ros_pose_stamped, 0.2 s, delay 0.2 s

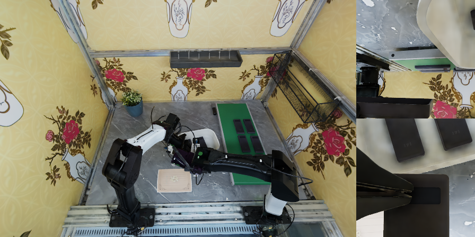R 215 9 129, 49 -5 -87, -7 -100 2, 47. L 266 23 140, -22 -74 -64, 96 -28 -1, 3. Camera -119 85 871, 64 0 -77, -2 -100 -2
right_pose: {position: {x: 0.2152, y: 0.0086, z: 0.1286}, orientation: {x: 0.967, y: -0.032, z: 0.254, w: 0.019}}
right_gripper: {position: 0.0469}
left_pose: {position: {x: 0.2658, y: 0.0228, z: 0.1400}, orientation: {x: 0.723, y: 0.547, z: -0.340, w: 0.252}}
left_gripper: {position: 0.0028}

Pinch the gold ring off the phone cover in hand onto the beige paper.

right_pose: {position: {x: 0.2182, y: 0.0085, z: 0.1285}, orientation: {x: 0.966, y: -0.029, z: 0.255, w: 0.016}}
right_gripper: {position: 0.0033}
left_pose: {position: {x: 0.2665, y: 0.0301, z: 0.1528}, orientation: {x: 0.723, y: 0.550, z: -0.337, w: 0.247}}
left_gripper: {position: 0.0000}
